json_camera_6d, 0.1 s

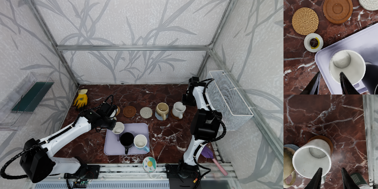R 332 75 901, 8 49 87, 97 16 -19, 38. L -199 193 819, 13 31 94, 92 31 -23, 38. Camera 883, 0 -64 -77
{"right": {"position": [0.332, 0.075, 0.901], "rotation": [0.233, -0.854, 0.466, 0.969, 0.163, -0.186], "gripper": 0.038}, "left": {"position": [-0.199, 0.193, 0.819], "rotation": [0.368, -0.896, 0.248, 0.921, 0.315, -0.231], "gripper": 0.038}}

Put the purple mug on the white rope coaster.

{"right": {"position": [0.332, 0.075, 0.901], "rotation": [0.232, -0.854, 0.466, 0.969, 0.162, -0.185], "gripper": 0.038}, "left": {"position": [-0.209, 0.209, 0.817], "rotation": [0.341, -0.897, 0.279, 0.936, 0.297, -0.191], "gripper": 0.038}}
